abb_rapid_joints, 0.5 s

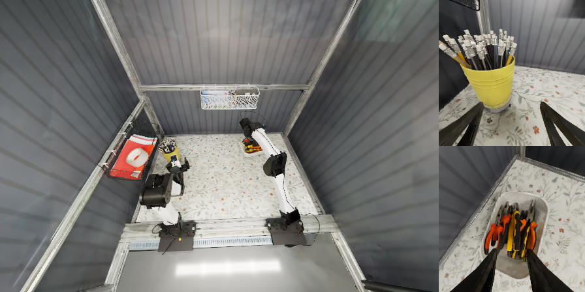R joints 19 145 151 -78 34 75, 539 -214 156, 41 -44 -80, -84 -53 -14, 45. L joints 1 99 19 70 -11 -3, 401 344 117, 96 21 -16, 22 -97 4, 89. Camera -119 76 884, 64 -2 -77, -4 -100 0
T_ROB_R: MoveAbsJ [19.0,145.0,151.3,-78.5,33.6,74.6], vmax, fine, tool0;
T_ROB_R: g_MoveTo 44.7;
T_ROB_L: MoveAbsJ [1.1,98.7,19.4,70.4,-11.4,-3.4], vmax, fine, tool0;
T_ROB_L: g_MoveTo 88.8;

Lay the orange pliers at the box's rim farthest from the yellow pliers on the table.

T_ROB_R: MoveAbsJ [17.7,146.2,150.6,-69.8,25.1,71.2], vmax, fine, tool0;
T_ROB_R: g_MoveTo 26.6;
